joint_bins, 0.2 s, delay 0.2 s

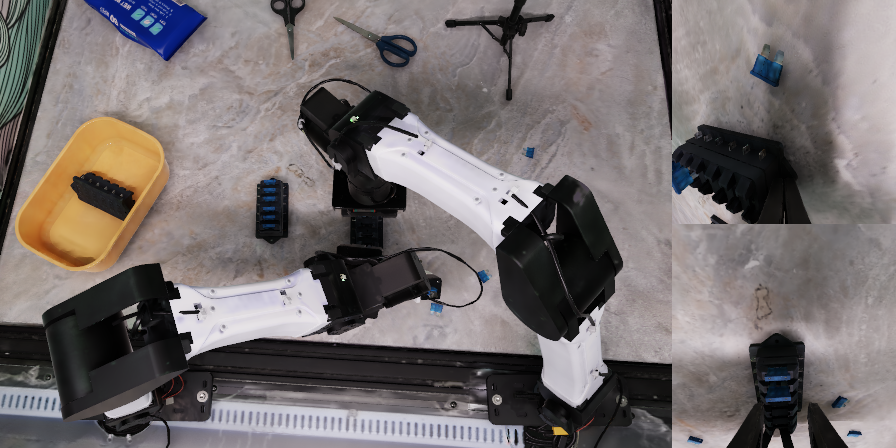R joints 45 119 96 -70 1 47, 275 -32 65, -2 -5 -100, -4 -100 5, 29. L joints -69 106 59 -26 -22 30, 195 -23 19, 46 -13 -88, -88 7 -47, 0. Camera -2 -5 845, 31 3 -95, 1 -100 -3

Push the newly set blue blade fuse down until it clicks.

128 128 128 128 128 128 80 127 130 128 125 129 127 1
